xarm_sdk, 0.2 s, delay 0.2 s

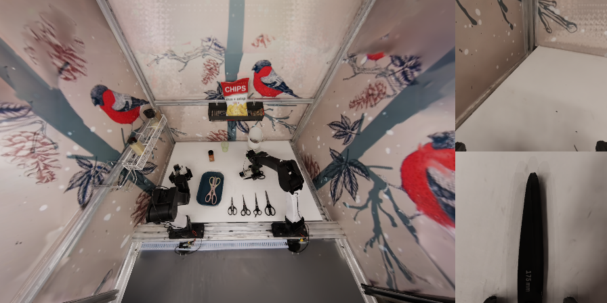R 357 -139 13, -2 -1 -100, 96 26 -2, 42. L 354 396 117, 88 43 -20, 43 -90 -3, 86. Camera -120 59 894, 64 0 -77, -1 -100 -1
right.set_servo_cartesian([356.7, -138.7, 13.5, -178.9, 0.1, 105.2])
right.set_gripper_position(419)
left.set_servo_cartesian([353.6, 396.4, 117.2, -170.9, -78.3, 16.6])
left.set_gripper_position(850)

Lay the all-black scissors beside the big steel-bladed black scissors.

right.set_servo_cartesian([357.9, -139.1, 12.5, -179.1, 0.4, 105.1])
right.set_gripper_position(0)
left.set_servo_cartesian([353.6, 396.3, 117.1, -170.9, -78.3, 16.6])
